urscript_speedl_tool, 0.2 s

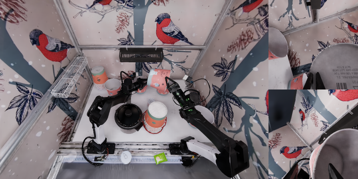R 215 441 473, -49 -36 79, 43 69 58, 49. L 109 553 579, 88 -11 46, 3 -96 -29, 4. Camera 849, 0 75 66, 100 0 0

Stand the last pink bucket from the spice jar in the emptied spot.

speedl(in_tool([0.000, 0.000, 0.000, 0.00, 0.00, 0.00]), a=5) # right
rq_move(232) # right
speedl(in_tool([0.000, 0.000, 0.000, 0.00, 0.00, 0.00]), a=5) # left
rq_move(252) # left
